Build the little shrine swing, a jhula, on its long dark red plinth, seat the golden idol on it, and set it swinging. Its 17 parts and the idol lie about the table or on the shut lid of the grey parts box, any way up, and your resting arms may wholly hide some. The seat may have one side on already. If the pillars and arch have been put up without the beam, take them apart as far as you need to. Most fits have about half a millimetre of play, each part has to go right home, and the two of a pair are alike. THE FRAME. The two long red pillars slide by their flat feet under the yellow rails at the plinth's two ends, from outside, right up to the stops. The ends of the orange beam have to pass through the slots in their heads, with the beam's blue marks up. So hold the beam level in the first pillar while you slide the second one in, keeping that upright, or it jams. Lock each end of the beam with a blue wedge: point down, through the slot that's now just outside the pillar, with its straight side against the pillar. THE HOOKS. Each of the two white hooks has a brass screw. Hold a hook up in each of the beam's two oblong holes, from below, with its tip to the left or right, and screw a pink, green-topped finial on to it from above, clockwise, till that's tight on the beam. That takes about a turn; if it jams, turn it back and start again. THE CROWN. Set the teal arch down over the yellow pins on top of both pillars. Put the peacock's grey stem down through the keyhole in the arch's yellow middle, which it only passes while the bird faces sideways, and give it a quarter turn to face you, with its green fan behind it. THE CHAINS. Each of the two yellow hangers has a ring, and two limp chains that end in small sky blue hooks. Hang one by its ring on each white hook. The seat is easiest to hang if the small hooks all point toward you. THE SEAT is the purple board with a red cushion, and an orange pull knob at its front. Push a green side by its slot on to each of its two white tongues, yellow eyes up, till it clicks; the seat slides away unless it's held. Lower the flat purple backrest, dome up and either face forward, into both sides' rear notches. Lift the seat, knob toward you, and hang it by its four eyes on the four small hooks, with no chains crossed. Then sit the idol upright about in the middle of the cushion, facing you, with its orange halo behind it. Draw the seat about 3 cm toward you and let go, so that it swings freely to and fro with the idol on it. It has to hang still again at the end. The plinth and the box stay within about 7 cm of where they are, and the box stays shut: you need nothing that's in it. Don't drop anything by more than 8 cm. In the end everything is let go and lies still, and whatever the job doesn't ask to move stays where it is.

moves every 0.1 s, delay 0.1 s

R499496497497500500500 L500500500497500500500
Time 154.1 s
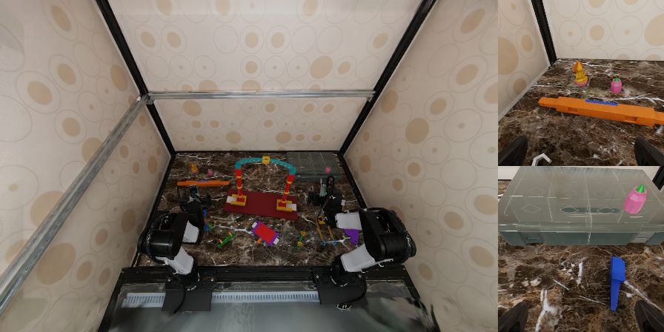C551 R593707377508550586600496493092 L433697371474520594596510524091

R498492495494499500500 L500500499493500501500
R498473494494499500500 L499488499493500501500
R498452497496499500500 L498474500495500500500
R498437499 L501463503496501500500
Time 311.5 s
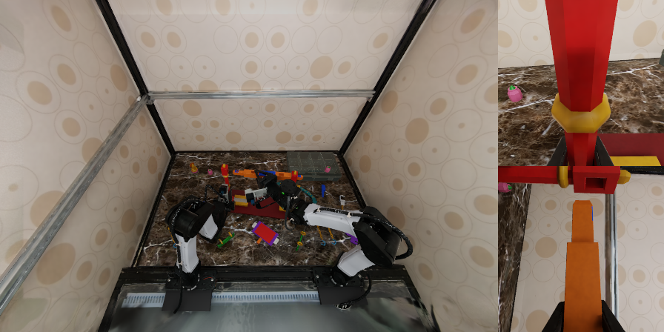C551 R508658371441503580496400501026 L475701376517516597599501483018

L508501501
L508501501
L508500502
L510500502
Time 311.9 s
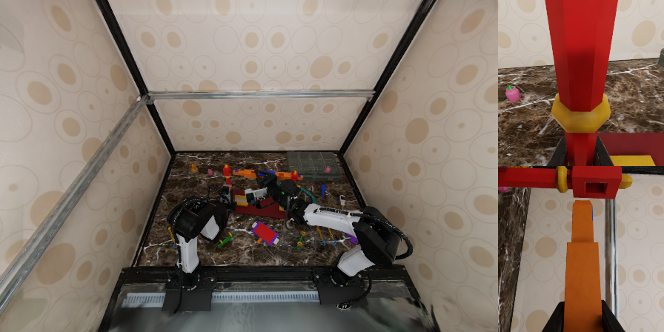C551 R508658371441503580496400501026 L476700375515515598599502485018

L512500502
L512500502
L513500501
L514500501499504498490
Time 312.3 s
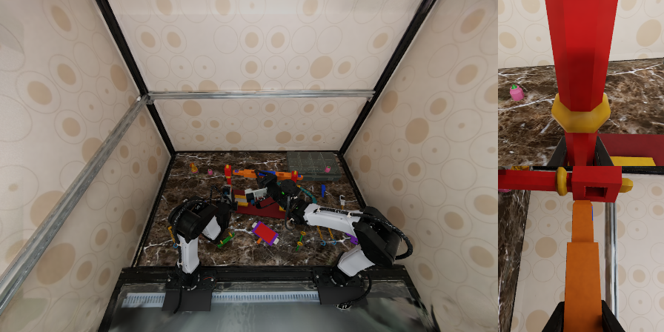C551 R508658371441503580496400501026 L477700375512515598599503488018

L514500501499504498490
L513500502499505498490
L513500502499505498490
L513500502499505498490
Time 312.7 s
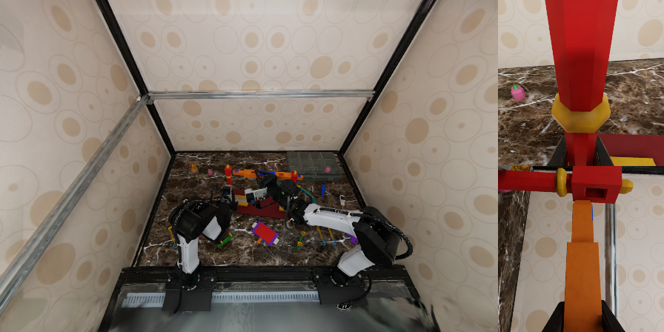C551 R508658371441503580496400501026 L477700375511516598599503488018

L513500501499505498490
L513500501499505498490
L510500500499504498490
L507500500500503498490
L503499500
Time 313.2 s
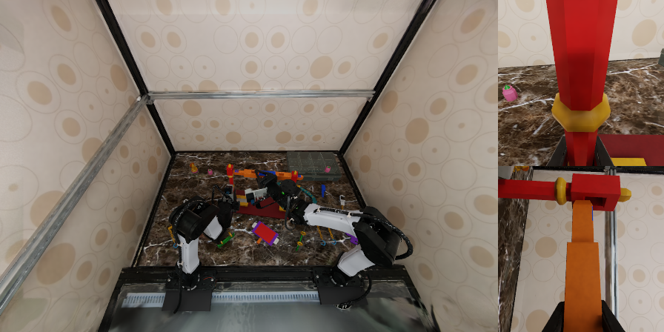C551 R508658371441503581496400501026 L480701376516516597599500484018

hold
hold
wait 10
R500495500501499502490 L499499500500500501516
R500492500502499504490 L499499501500500501516
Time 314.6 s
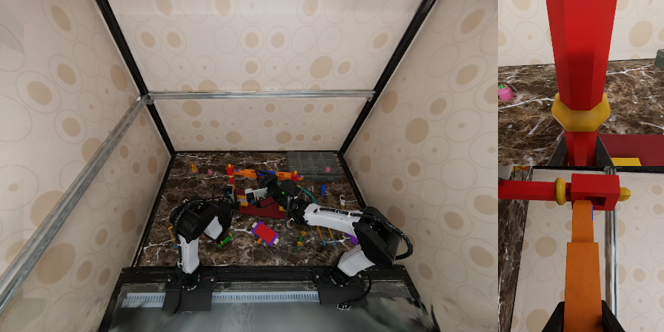C551 R508658371441503581496400501026 L481700376517515597598502483026

R499490499502499505490 L498500500500499500512
R498489498502499506490 L495504499498497498500
R498491498502499506490 L493505496497497498500
R499494498501499505490 L492504494497497498500
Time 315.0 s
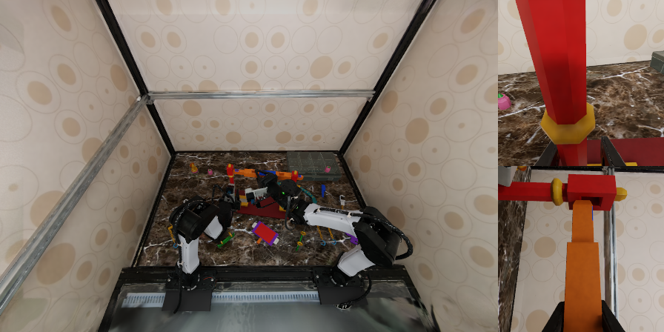C551 R508657371441502581498400501026 L482699376518513597598503481032

R499496499501499504490 L491504489497497498500
R500497499 L489503485497496498500
R500498499 L488505475495497500500
L487507469493497501500
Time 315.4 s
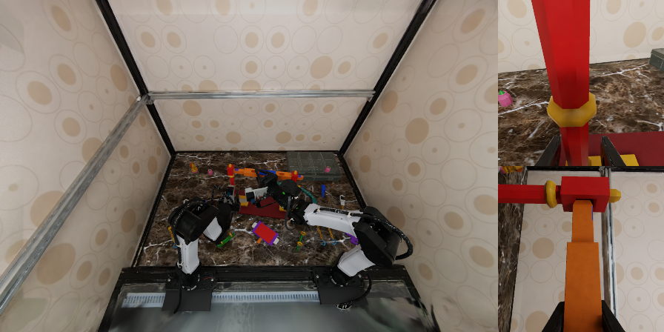C551 R508656371441501581499400500026 L481699373518514597598504481032

L489507465490501504493
R499498499 L492508466488504508493
L488507469486504510487
L485509471485504511490
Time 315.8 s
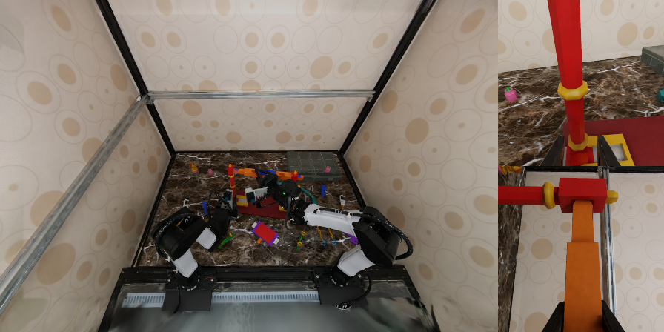C551 R508656371440499580500400500026 L480693363522516596597505477022

L483515469484505512487
L482523466483506514491
L482530463482506514487
L482533462482506514492
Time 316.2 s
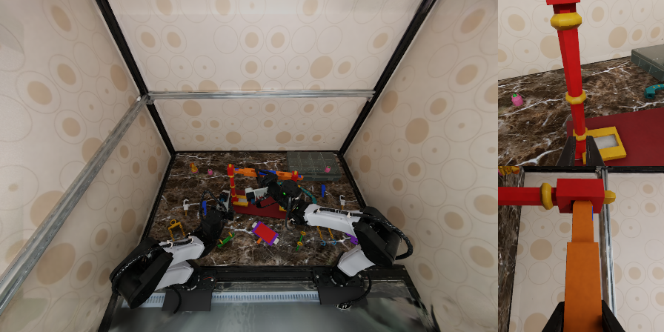C551 R508655371440499580501400499026 L476685354528519594595509470000

L484535461483508514500
L487537460483510513500
L495533469485516514500
L502528479486521515500
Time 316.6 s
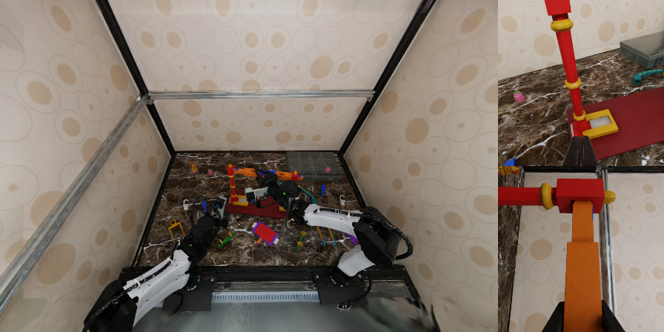C551 R508655371440499580501400499026 L474683345538524590590514458000

L504536490484526517500
L507537495483530517500
L506531496484532511500
L505526493486534506500
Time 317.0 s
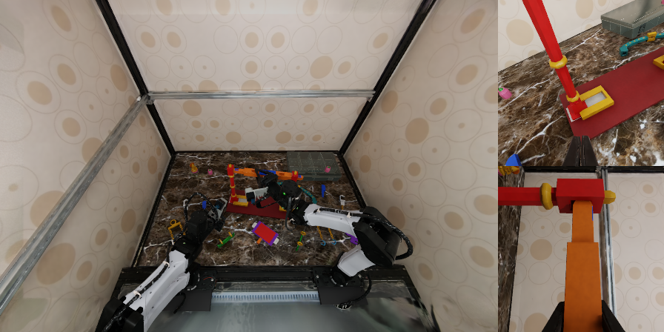C551 R508655371440499580501400499026 L472693347550544574576520438000

L500514491491532497500
L497504490495531492500
L494494498501526488500
L491488507506523487500
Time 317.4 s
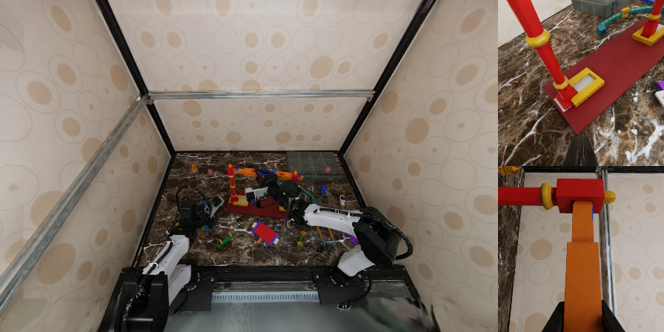C551 R508655371440499580501400499026 L467696349565546561562514423000

L495492521506518487500
L498495534506514489500
L507505540504513489500
L510512543503511490500
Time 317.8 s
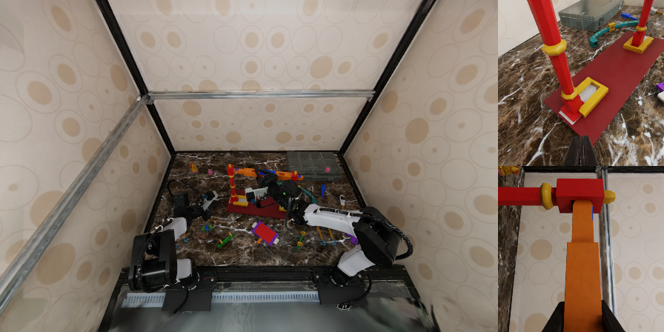C551 R508655371440499580501400499026 L466697360577537552552512415000

L511524540501510490500
L512531536499509490500
L513531525497507491500
L513528516495505492500
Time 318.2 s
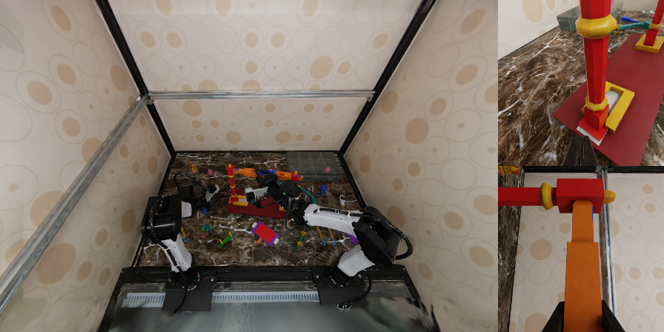C551 R508655371440499580501400499026 L468709374583531546546510412000

L512519505494502495500
L511516499493500497500
L509512494491499497500
L507513492489499497500
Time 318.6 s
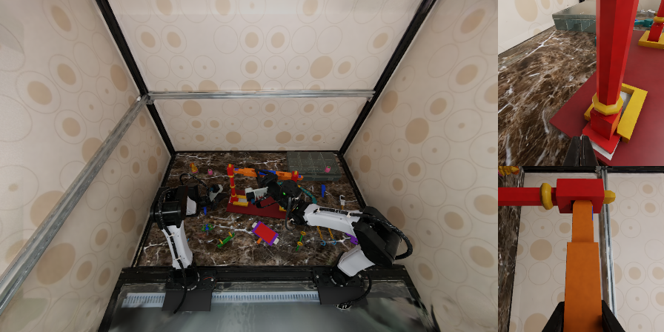C551 R508655371440499580501400499026 L472712376585529544543511410000

L503514492488498497500
L501514491488498498500
L500514492488498498500
L500514491488498498500
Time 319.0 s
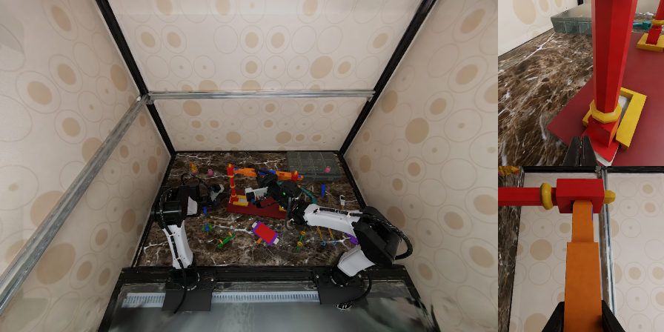C551 R508655371440499580501400499026 L473712376585528544543510410000

L500514491488498498500
L500514492488498498500
L500514492489498499500
L500512492491499499500
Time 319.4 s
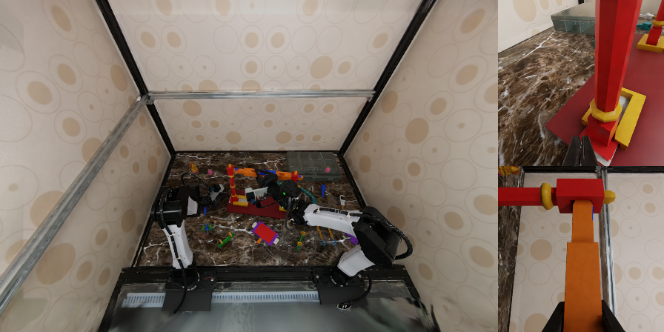C551 R508655371440499580501400499026 L473714375585529543544505410000

L500508494494499500500
L500504497
hold
hold
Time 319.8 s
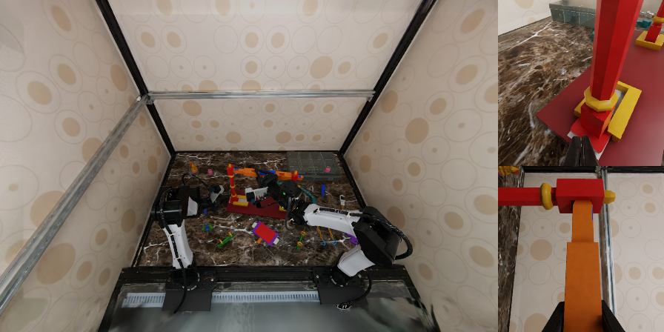C551 R508655371440499580501400499026 L473716374585532542545500411000

hold
hold
hold
hold
R500501501500501499490
hold
hold
R501501502
R500501502
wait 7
L502499501
L505498502502500500500
L507498502
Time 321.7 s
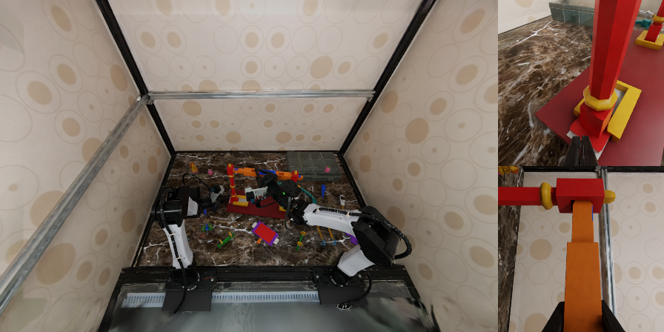C551 R508655371440499580501400499026 L474716374585532542544501410000

L508499501
L506499501
L506500501
L507500502
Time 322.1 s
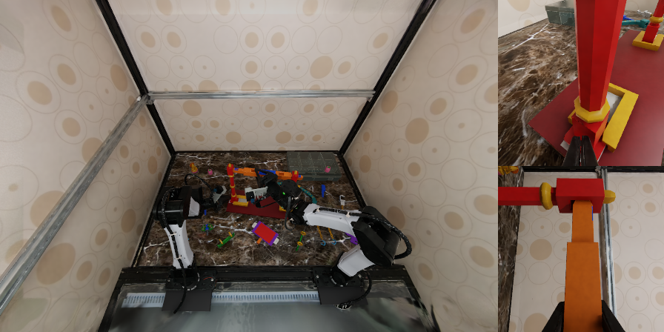C551 R508655371440499580501400499026 L476715373585531542543502410000

L507500502
L507500501
L508500501
L508500500
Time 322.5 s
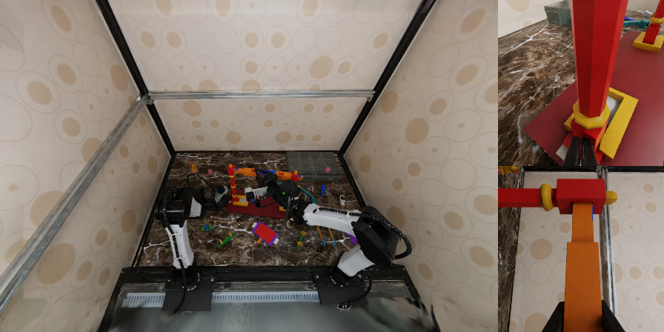C551 R508656371441499580501400500026 L478715373585532543544503410000

L509500500
L510501499
L508501500
L508501500
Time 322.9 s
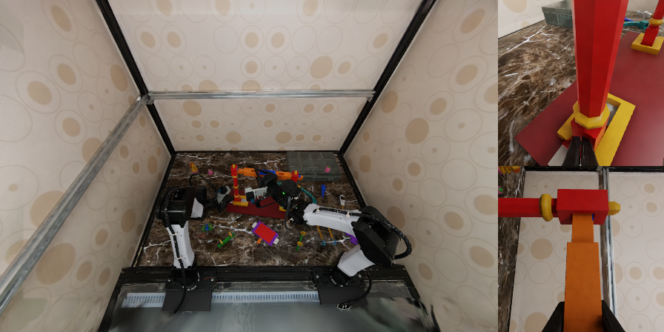C551 R508656371441499581500400500026 L481715373585532542544503410000

L508501501
L508501501
L508502501
L508502500
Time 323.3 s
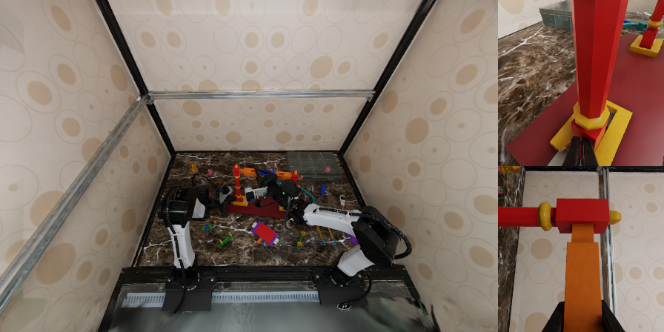C551 R508656371441499581500400500026 L484715373585531542544503410000

L507502500
L508503500
L508503500
L508503500
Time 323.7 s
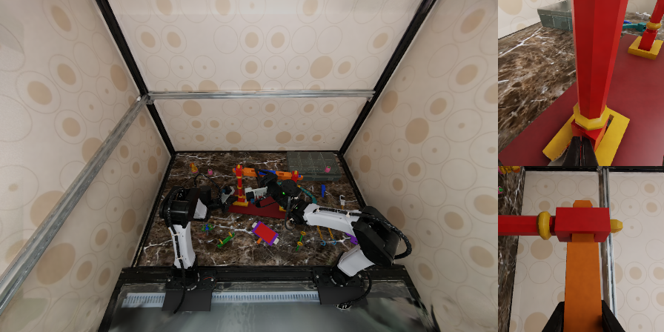C551 R508656371441499581500400500026 L486715372585531542544503410000

L508502500
L508502501
L507502501
L507503500
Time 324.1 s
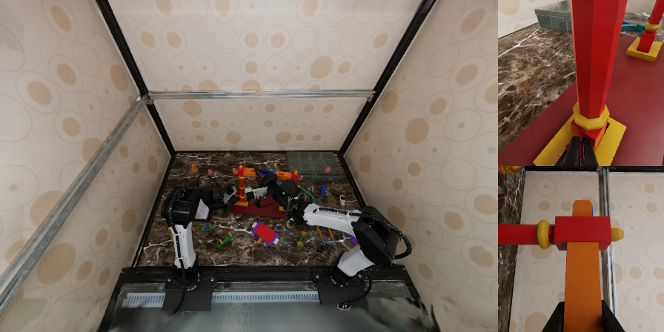C551 R508656371441499581500400500026 L488715372585532543544503410000

L509503499
L511502498
L513502497499502498500
L515501495499503497500
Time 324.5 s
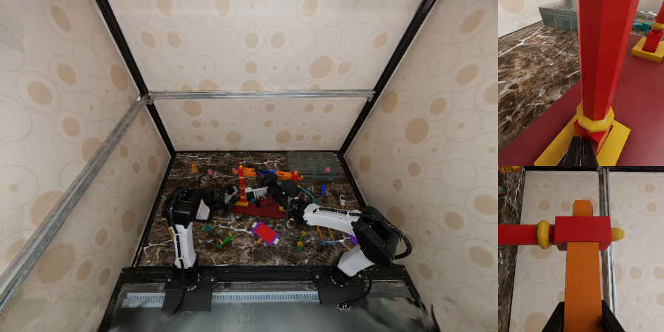C551 R508656371441499581500400500026 L489715373583533546547503412000

L515501494499504497500
L500500500500500500500
L500500500
hold
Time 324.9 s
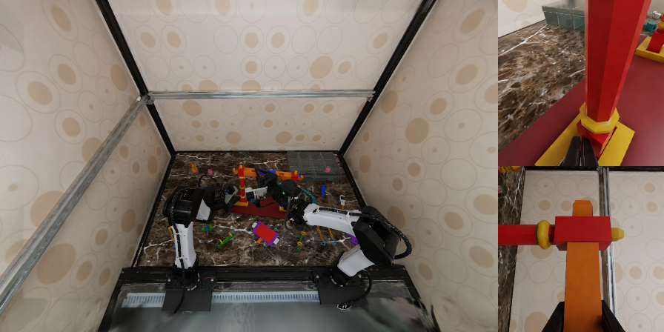C551 R508656371441499581500400500026 L489716373582533547548503413000

hold
R500500499500500500516 L498496496
R500500500500500500516 L495491492500503499500
R500500500500500500512 L488488486498504499500
L484482482498505499500
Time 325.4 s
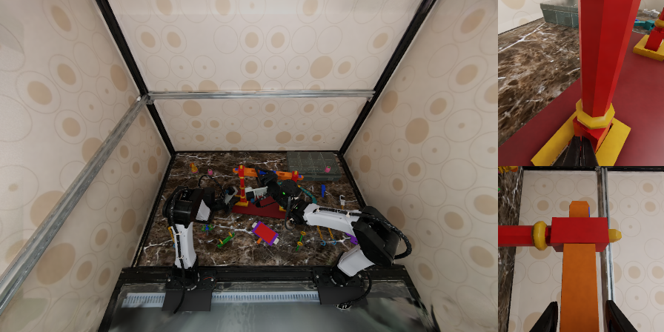C551 R508655371441498581501400499040 L488716371583534545547502412000

R502502496 L476475481497502499500
R505502494 L472473479495501499500
R508502490 L466480482490493503514
R511504487 L462489486485486507507
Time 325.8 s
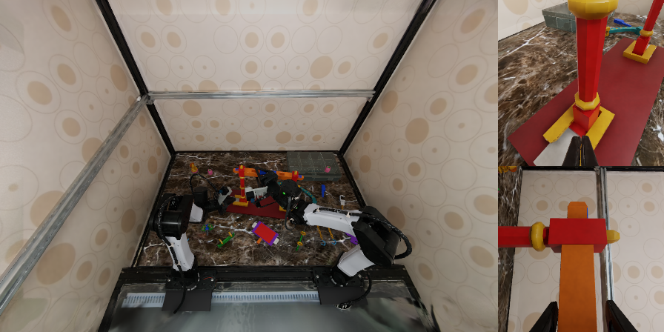C551 R509654371441497581502400498040 L479706367582534546549501413002

R518511478497501497500 L458499493477475510517
R523514470496501497500 L453506500471467513512
R523511469497500497500 L452513500467462514525
R520508473498501498500 L451514499465460514517
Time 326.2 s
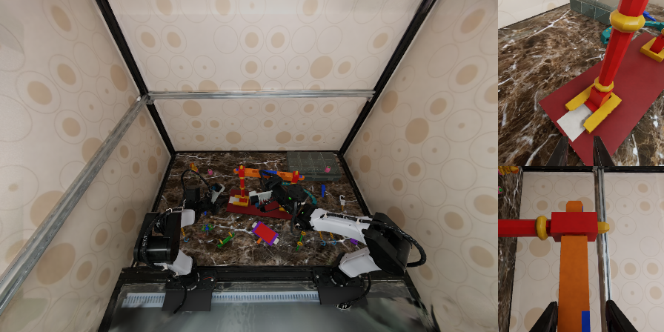C551 R515653362440497580502400498040 L467704365561555556572491431032

R513508484 L450512497466459514525
R507514491497501497500 L450510494466459515517
R504519497496501496500 L450512492465458515521
R503521498496501496500 L451514489465459516513
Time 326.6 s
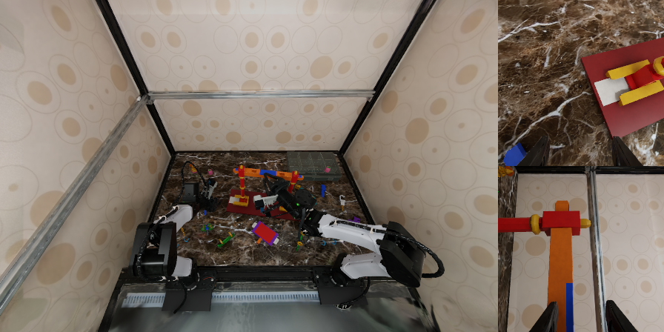C551 R516651360440494580504400496040 L456706366534577554591487461059

R503520498496501496500 L452513489465459515507
R503519498496501496500 L453514489466460515500
R502515498497501497500 L460511491472465512500
R501510499498500498500 L468509494478471510500
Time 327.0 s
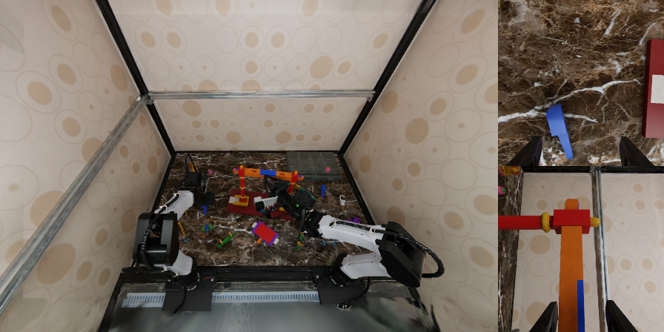C551 R517655359441498581502400498040 L444709366506594534600494500065

R500506499 L479506495487481507500
R500503500 L487503498493488504500
L491500499497493502500
L493498501498495502500
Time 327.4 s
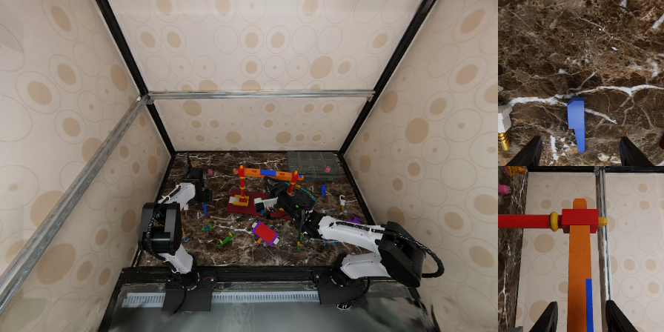C551 R517656359441499581501400499040 L441711366500596527599497510065

L494498501499496502500
L494498501499496502500
L494498501499496502500
L494497501499496502500
L495498501499497502500
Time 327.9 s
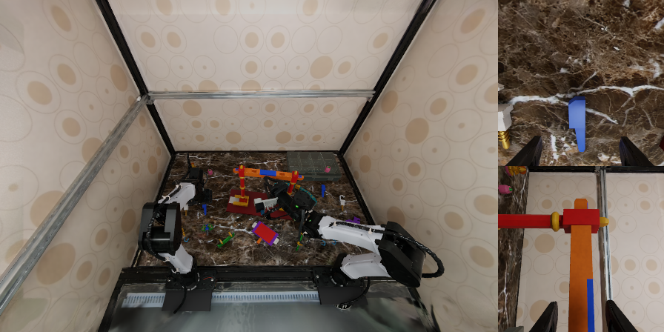C551 R517656359441499581501400499040 L440710366499596527599498512065

L496498501
L498500500
hold
hold
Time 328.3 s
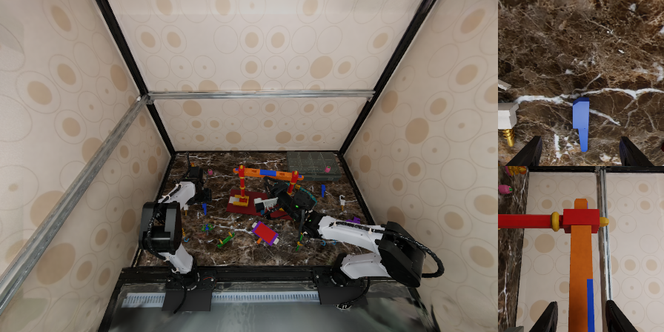C551 R517656359441499581501400499040 L440710366497596526599499514065

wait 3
L500507502501501500500
L500514503502503500500
L500520507503503500500
L500525508502502500500
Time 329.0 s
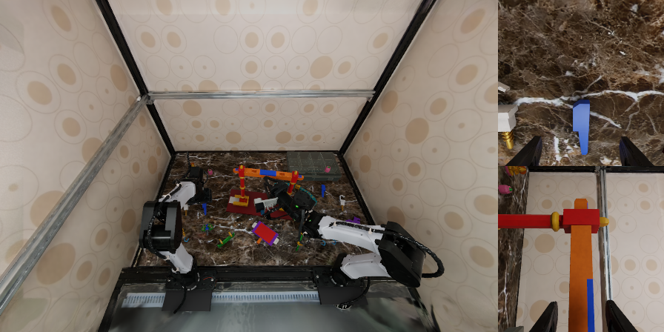C551 R517656359441499581501400499040 L440713367497596527599499513065

L500521506
L500517507
L500514507503502500500
L500513506503502500500
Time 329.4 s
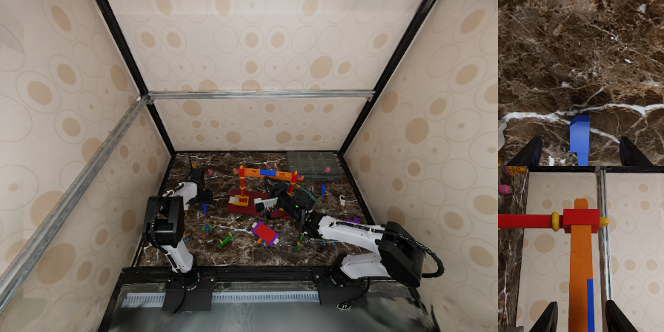C551 R517656359441499581501400499040 L440717370497596528599499513065

L500514503
L500514500500502500500
L499515499
L499513498
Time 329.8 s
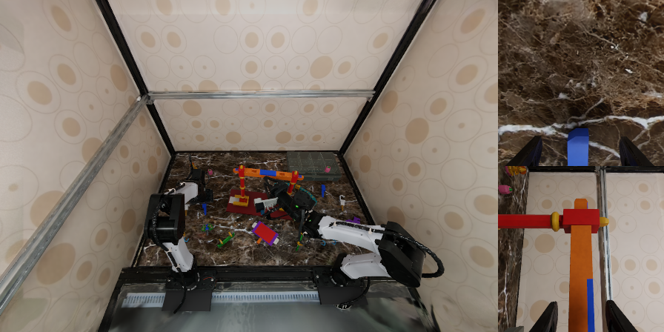C551 R517656359441499581501400499040 L440720371497596529599499513065

L499512496498502500500
L499511493498501500500
L499510493
L499508494
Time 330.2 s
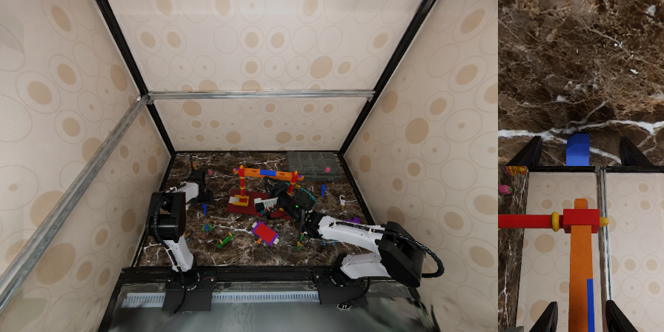C551 R517656359441499581501400499040 L440721371497596528599499513065

L499508494
L499508494
L499508494
L499508494
L499506495
L499503497
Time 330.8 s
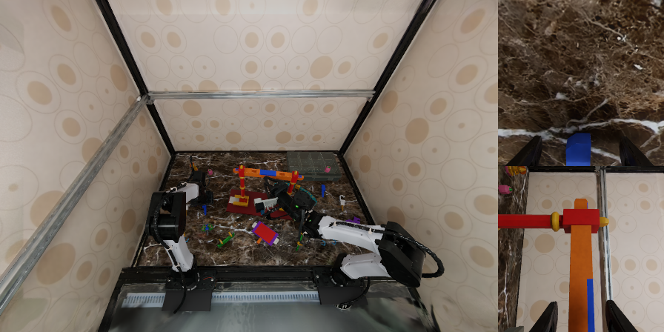C551 R517656359441499581501400499040 L440723370497596526599500513065

hold
hold
hold
L501500500
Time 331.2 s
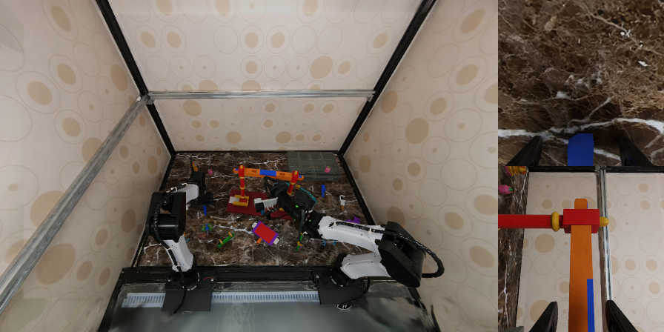C551 R517656359441499581501400499040 L439723370497596527599500512065

hold
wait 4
L501500500499500499460
L501500500499500499460
L500500500499500499462
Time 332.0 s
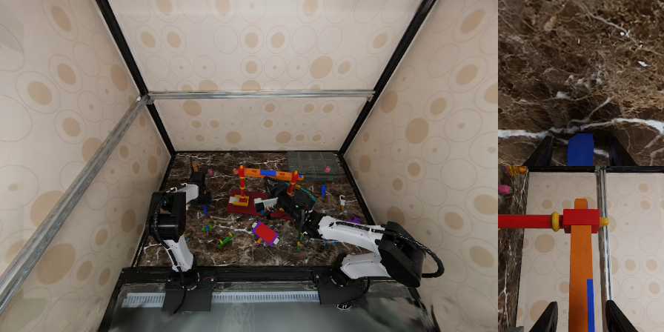C551 R517656359441499581501400499040 L440723370497596527599500512023

L500499500499500500482
L499499500499500500489
L499499500499500500490
L500499500500500500490
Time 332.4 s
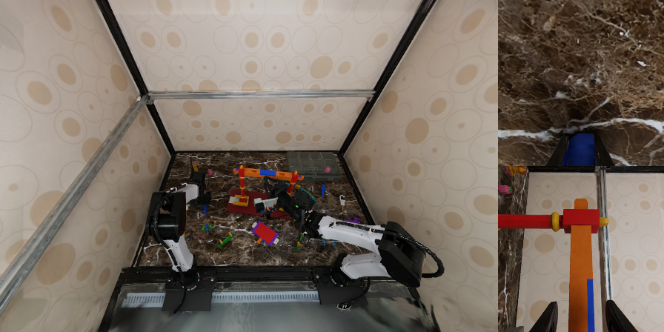C551 R517656359441499581501400499040 L440723370497596526599499512019

hold
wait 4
R498494498495496501500 L500489500
R496489495490491502500 L500479500
R501478487483487505500 L500465500502502502490
